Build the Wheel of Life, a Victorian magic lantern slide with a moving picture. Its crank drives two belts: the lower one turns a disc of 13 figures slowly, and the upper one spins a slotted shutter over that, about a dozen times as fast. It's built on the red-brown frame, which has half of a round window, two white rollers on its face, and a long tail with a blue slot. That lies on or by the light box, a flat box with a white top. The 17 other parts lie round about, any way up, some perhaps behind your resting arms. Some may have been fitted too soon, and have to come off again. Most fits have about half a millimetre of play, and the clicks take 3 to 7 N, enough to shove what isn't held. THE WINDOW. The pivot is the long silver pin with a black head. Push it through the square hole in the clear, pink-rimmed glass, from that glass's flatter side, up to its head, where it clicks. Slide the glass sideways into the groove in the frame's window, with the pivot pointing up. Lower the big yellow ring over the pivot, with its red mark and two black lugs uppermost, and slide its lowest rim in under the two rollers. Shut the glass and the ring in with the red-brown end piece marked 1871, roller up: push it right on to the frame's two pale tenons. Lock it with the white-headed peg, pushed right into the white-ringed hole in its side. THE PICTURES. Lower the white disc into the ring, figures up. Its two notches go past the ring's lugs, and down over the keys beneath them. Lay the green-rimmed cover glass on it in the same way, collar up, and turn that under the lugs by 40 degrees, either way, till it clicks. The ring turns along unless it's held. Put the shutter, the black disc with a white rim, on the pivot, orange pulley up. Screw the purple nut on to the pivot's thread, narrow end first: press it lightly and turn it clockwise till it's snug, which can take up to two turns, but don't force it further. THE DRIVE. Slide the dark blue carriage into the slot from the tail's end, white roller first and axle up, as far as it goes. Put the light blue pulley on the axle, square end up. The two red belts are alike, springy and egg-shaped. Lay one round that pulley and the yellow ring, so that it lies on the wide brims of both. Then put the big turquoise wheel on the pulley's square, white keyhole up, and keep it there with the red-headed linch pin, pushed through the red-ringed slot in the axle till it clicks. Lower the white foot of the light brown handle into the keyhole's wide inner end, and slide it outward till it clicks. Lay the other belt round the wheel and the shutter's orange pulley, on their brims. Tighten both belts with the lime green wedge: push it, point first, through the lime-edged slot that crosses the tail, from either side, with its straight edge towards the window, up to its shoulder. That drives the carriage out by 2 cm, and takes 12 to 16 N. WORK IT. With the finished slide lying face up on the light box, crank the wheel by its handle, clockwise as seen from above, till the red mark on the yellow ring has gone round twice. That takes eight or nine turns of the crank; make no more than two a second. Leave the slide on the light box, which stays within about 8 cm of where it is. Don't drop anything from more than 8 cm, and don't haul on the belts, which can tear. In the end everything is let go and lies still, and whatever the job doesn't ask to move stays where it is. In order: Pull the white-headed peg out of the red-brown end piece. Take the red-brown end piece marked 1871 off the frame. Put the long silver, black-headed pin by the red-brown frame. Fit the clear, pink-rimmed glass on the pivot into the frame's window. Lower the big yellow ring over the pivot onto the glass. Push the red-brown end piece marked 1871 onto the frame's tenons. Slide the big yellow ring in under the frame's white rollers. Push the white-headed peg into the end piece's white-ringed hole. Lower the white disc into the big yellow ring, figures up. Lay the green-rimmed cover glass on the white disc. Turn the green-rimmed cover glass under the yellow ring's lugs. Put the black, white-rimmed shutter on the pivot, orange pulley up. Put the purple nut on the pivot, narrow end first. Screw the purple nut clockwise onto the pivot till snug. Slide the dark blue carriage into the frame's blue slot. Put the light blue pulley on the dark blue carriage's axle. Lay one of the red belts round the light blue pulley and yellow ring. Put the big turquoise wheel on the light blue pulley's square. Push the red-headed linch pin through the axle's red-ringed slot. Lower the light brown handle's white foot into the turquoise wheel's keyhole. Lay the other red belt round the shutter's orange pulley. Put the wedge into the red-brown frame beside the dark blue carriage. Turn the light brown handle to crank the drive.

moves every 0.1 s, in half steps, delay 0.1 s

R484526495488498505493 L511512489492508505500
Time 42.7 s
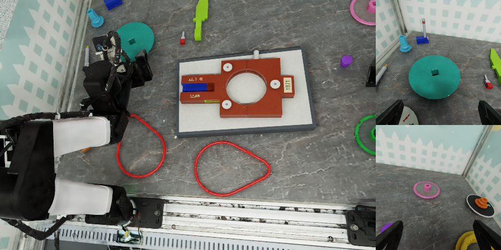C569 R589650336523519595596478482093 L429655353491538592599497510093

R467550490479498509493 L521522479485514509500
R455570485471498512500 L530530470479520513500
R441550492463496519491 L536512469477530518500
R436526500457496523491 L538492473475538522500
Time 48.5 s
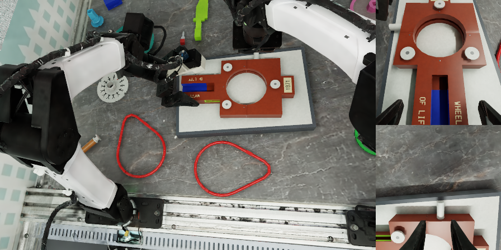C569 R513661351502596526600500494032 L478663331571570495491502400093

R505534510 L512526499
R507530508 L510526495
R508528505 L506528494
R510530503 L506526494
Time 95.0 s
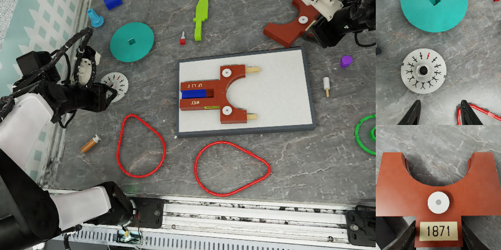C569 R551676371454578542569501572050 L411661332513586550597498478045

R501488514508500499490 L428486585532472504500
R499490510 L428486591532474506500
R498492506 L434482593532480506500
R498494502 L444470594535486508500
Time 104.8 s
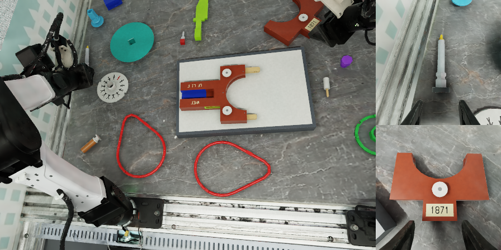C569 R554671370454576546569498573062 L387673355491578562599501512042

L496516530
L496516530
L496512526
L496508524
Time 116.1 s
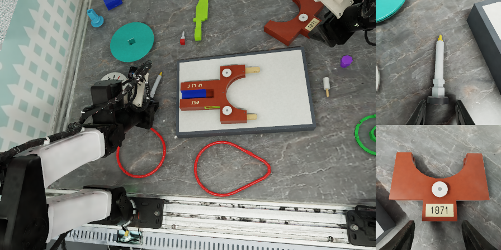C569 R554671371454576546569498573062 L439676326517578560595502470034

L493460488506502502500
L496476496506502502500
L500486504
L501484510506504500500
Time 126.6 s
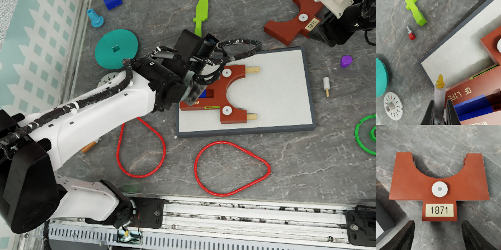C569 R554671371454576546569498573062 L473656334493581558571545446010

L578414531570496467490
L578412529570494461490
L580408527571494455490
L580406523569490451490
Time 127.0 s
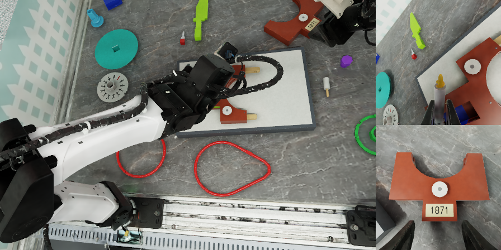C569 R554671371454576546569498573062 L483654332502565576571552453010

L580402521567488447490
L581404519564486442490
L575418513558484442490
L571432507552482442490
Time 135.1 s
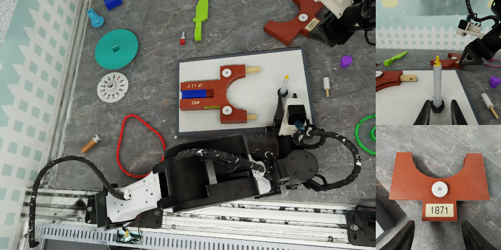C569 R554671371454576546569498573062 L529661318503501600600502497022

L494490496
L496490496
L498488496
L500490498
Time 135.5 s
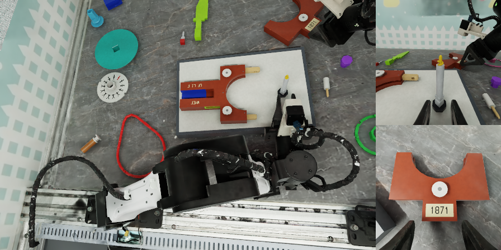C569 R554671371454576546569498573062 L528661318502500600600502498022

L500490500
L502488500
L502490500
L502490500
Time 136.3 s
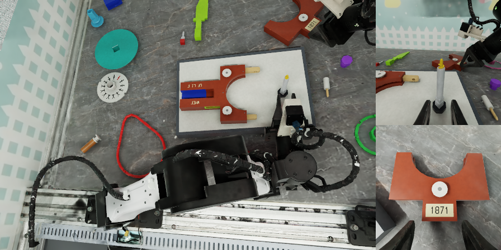C569 R554671371454576546569498573062 L528660317502500600600500498022

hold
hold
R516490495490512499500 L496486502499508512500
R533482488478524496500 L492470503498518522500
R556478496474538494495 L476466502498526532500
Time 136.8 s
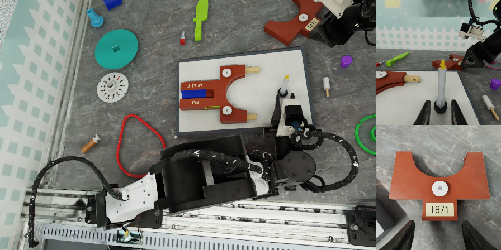C569 R555671370456578544570500571062 L526658317503501600600503497022

R573474509473548492495 L470470502497532540500
R581474515475550492494 L460490503497534548500
R581478515475550492500 L456500507495534550500
R579488513475548492495 L456506505494534553500
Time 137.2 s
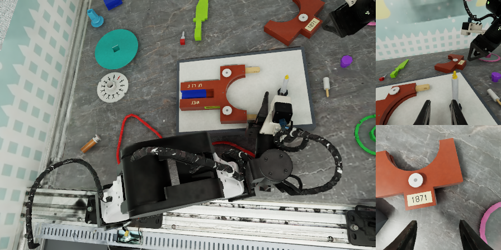C569 R566666373468583545584503555054 L518653316517505598596521482022

R577500511473548492500 L458506503494536553500
R577510509473548492495 L458510501492536553500
R579510507473548492500 L458518499488536555500
R579504509475548492500 L456526495486536557500
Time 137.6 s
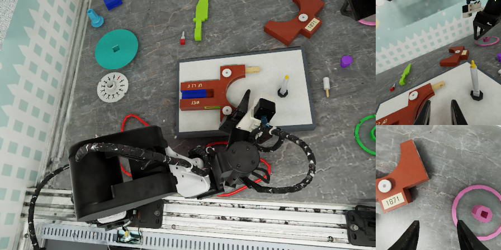C569 R577664378481588543593503536048 L508651317529513595586540468022

R581500511477548492500 L453530493484536557500
R581500511477548492500 L449538489480536559500
R583504506475550492500 L445544488476536560500
R558510496480538493500 L443544484472538558500
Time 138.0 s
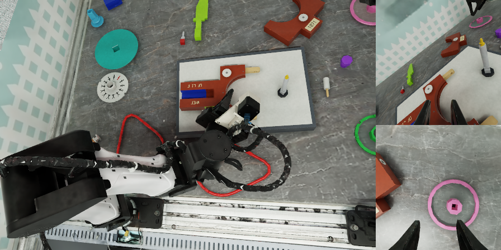C569 R588661383493591541599501515048 L498650316538527589570554454022

R535514484484524495500 L441548480470538556500
R514516477486514499500 L440552476466538554500
R507512485490508499500 L440554470461540553500
R507510489492506499500 L438550468457540547500
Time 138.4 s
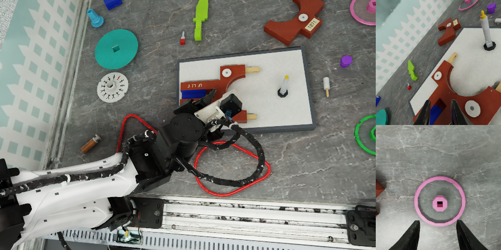C569 R592662382497593536600500507048 L487650316542544579552560439022

R506508494494506498500 L440538466455540541500
R506506496 L448516469454540529500
R504504498 L454500471453538519500
L449490481456532507500
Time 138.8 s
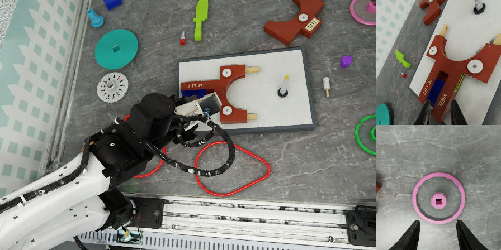C569 R593663381499594534600500504048 L475651315542564564536554423022

L445484490460526499500
L469490486470522494500
L471488488471520486500
L467486492470518478500
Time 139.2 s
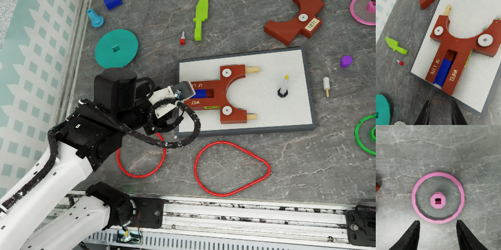C569 R593663381499594534600499504048 L465650315545573552533540415022

L448484506472510470500
L452486507475510462500
L468496498481514455500
L480498495487514451500
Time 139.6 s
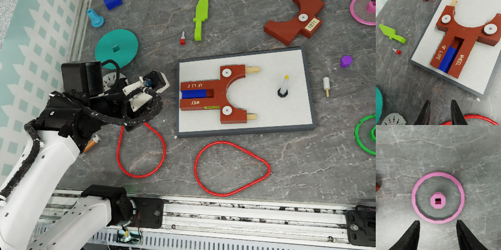C569 R593663381499594534600499504048 L451650318551573545543524413022

L500490496495516460500
L506492496499514460500
L506496494499512462500
L498504494495508462500
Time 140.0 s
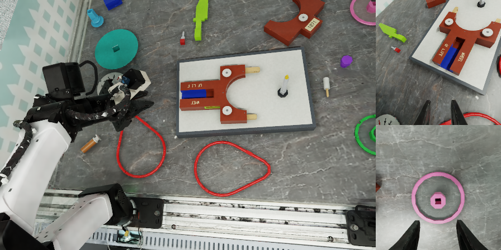C569 R593663381499594534600499504048 L448650319562565544545516412022

L500506494496508468500
L506504494498508470500
L507504491500508470500
L503506492498506468500
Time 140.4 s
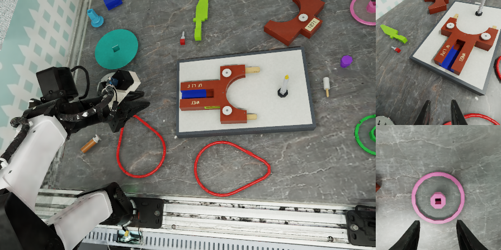C569 R593663381499594534600499504048 L445651318568559544547510412022

L500506496500504468500
L500504498500504468500
L506500496502506474500
L510494495503506480500
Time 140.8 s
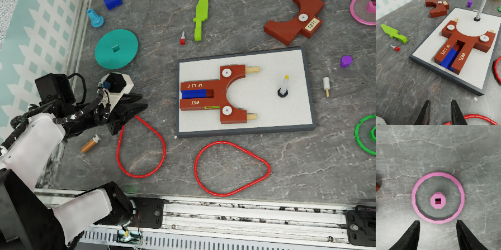C569 R593663381499594534600499504048 L443653318572553544549505413022

L514492495503506484500
L512492497501504484500
L510494497499504484500
L510494495499504484500
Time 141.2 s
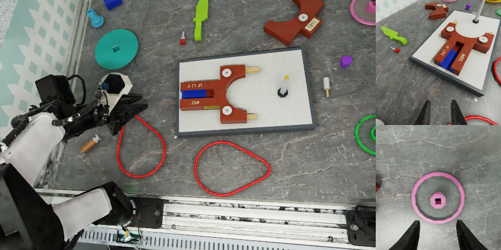C569 R593663381499594534600499504048 L444653318574551544548506412022

L508496495497504486500
L506496498497502490500
L506496498498502494500
L504496498
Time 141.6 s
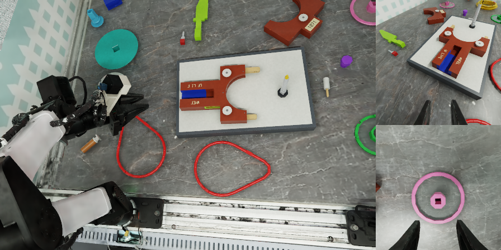C569 R593663381499594534600499504048 L445652318577548543547503412022

hold
hold
hold
hold
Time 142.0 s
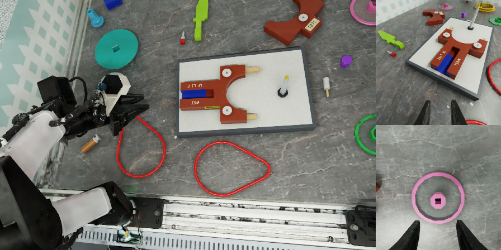C569 R593663381499594534600499504048 L445652318578547542547502412022

hold
R499520510502498500500
R497536518 L498500502
R496548522502496500500 L496500504
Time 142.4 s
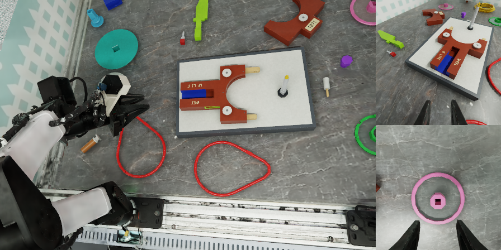C569 R593664382499594535600499504048 L445652318578547542547502412022

R495548520 L496500504
R493536519
R493520517
R493510517504496500500
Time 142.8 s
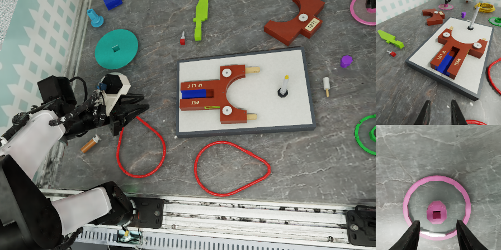C569 R593672384499594533600499504048 L445652318578547542547502412022

R493510517504496500500
R491512515
R491518511
R491518509
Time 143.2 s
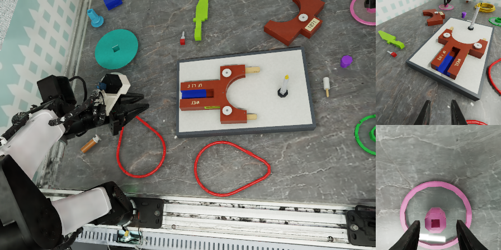C569 R593674386499594534600499504048 L445652318578547542547502412022

R491512509
R490506507
R490500507
R490498507
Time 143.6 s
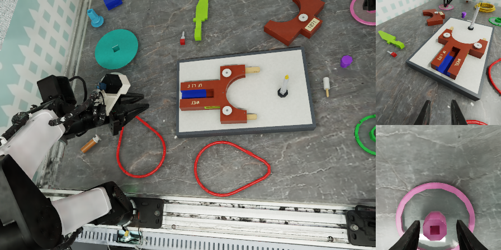C569 R593676386499594534600499504048 L445652318578547542547502412022

R490498505
R490500503
R492502503
R496502500
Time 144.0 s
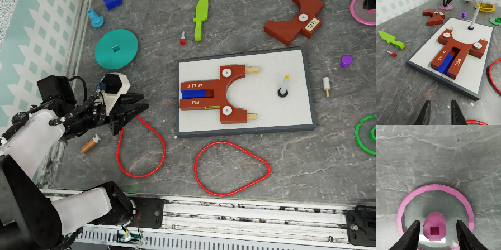C569 R593675387499594535600499505048 L445652318578547542547502412022

R496502500
R496502500
hold
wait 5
R500498500500500500460
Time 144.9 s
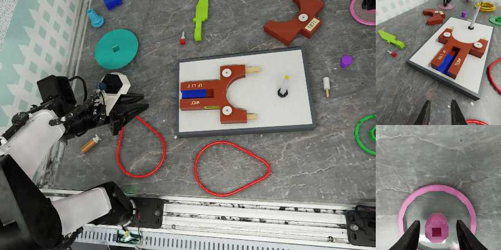C569 R593676387499594534600499505048 L445652318577547542547502412022

R500498500500500500460
R500498500500500500472
R502500500500500500473
R502498500500500500473
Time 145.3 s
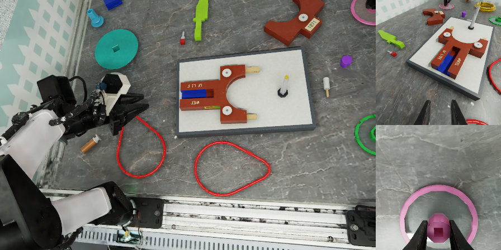C569 R593676387499594534600499506028 L445652318577547542547502412022

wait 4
R497474490498500500490
R495450482494498500490
R472424468498494500490
R451402457504488500490
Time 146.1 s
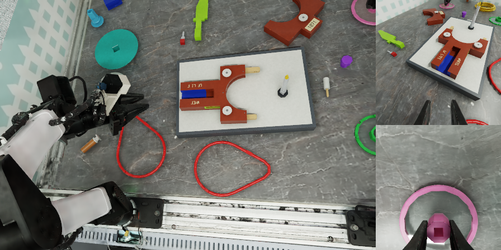C569 R592673386498595533600500506028 L445652318577547542547502412022

R436402440504484500490
R430392439508484499490
R434396444510484501490
R459424459508490501490
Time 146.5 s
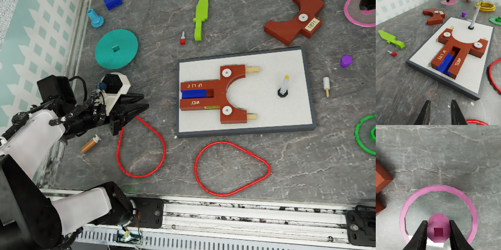C569 R582663377496595532599500515028 L445652318577547542547502412022

R461440455506490502490
R456448445502488500490
R445444434502486500490
R455440453506488500490
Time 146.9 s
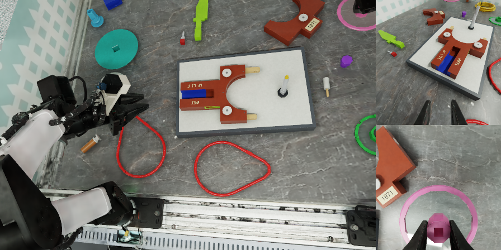C569 R575659370493595530598500520028 L445652318577547542547502412022

R453436451508488499490
R454442445506488500490
R447446431504484500490
R460452447504488500490
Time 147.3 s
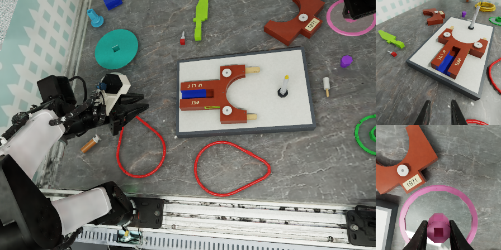C569 R567654364491595531596500528028 L445652318577547542547502412022

R456450445504486500490
R454454441504486502490
R445456428502482500490
R458460441502486502490
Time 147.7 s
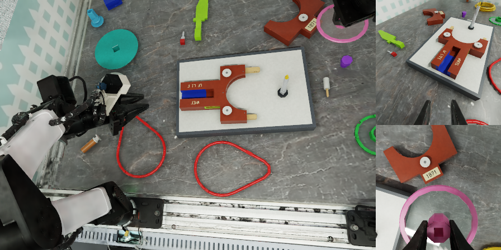C569 R559649357489595530594500535028 L445652318577547542547502412022

R456458443504486502490
R456460439504484502490
R449462427502482500490
R460464443504486500490
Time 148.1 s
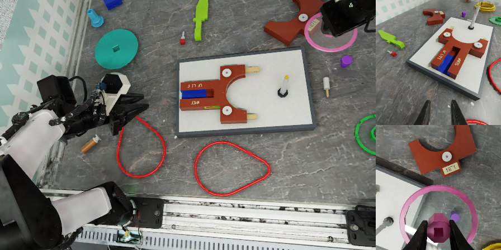C569 R551646349486594530590500544028 L445652318577547542547502412022

R458466441504484502490
R458470437502482500490
R449472427502478500490
R460474443502484502490
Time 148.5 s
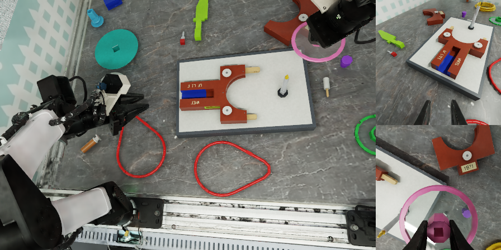C569 R542642342483594528585500553028 L445652318577547542547502412022

R462478442502482502490
R466484444502484502490
R468488442502484500490
R466486444502484500490
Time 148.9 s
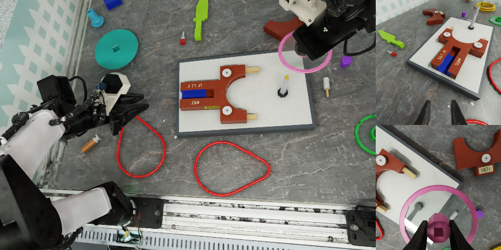C569 R535642335480594526580500561028 L445652318577547542547502412022

R475482456504486502490
R485488463504490502490
R492494466502494502490
R492496472504494502490
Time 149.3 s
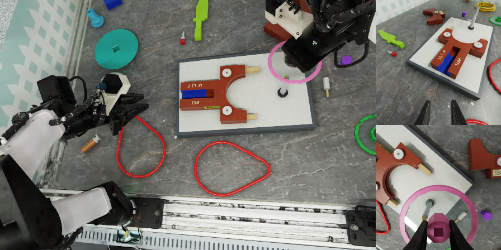C569 R530642330478594525575500566028 L445652318577547542547502412022

R490496477504494502490
R491494479506494504490
R491492481506496504490
R491490481506496504490
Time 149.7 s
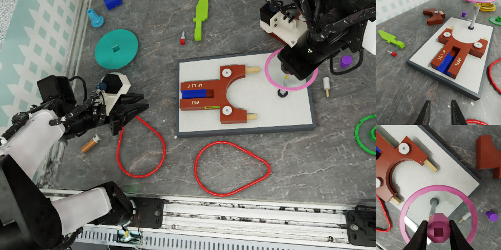C569 R528644328478595523573500568028 L445652318577547542547502412022

R495488486506496504490
R499486490506498504490
R503484492506500504490
R503484492506500504490
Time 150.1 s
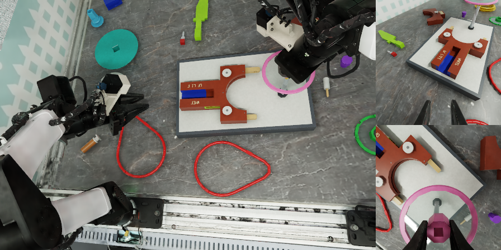C569 R527644327478595523572500569028 L445652318577547542547502412022

R503484490506500504490
R503484490506500504490
R501486492506500504490
R500490498
hold
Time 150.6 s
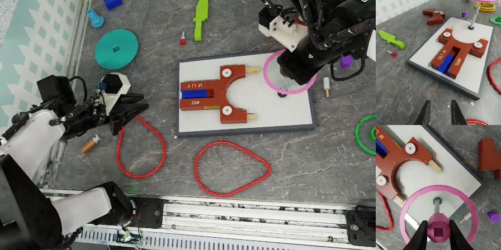C569 R528641326476594526572499569028 L445652318577547542547502412022

R500504500
R500504500
hold
hold
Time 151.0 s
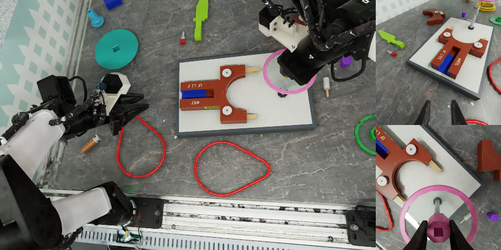C569 R527642326476593526572499569028 L445652318577548542547502412022

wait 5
R500506498496498496490
R498508494496498496490
R498508496496498496490
R498508498
R502514500
R502520500
R502526500
R502530500
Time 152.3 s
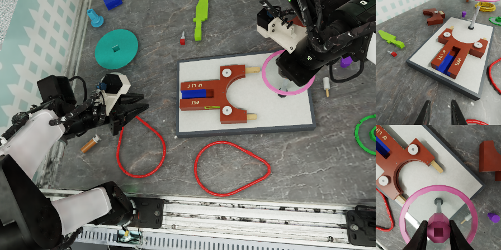C569 R527642325476594526572499570028 L445652318577548542547502412022

R500532502
R500530504
R498526506
R498520506
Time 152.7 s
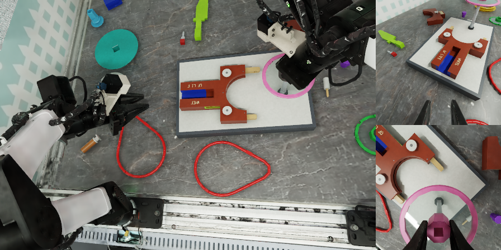C569 R527645325476594525572500570028 L445652318577548542547502412022

R500516504
R500514502
R502514502
R500514502
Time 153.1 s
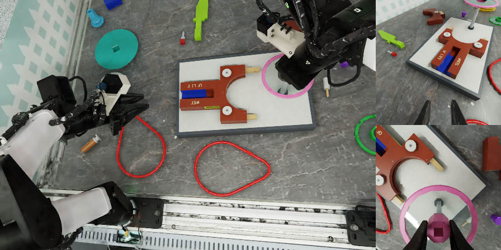C569 R527646325476594525572499570028 L445652318577548542547502412022

R502512502
R502508502
hold
hold
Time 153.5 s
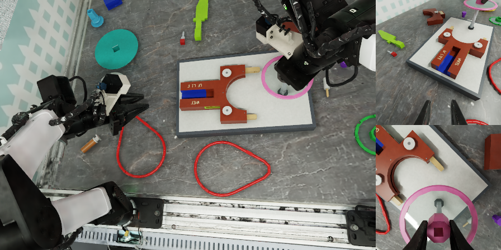C569 R527647325477594524572500570028 L445652318577548542547502412022

hold
R500502502
hold
R500504502
R500504500
R500504500
R500506500
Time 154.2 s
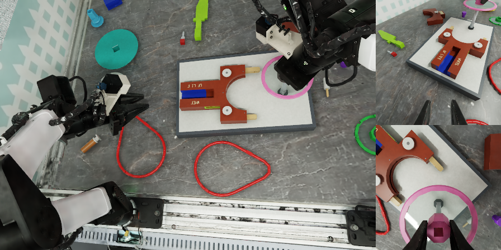C569 R527648326477594524572499570028 L445652318577548542547502412022

R500506500
R500506500
R500506500
R500506500
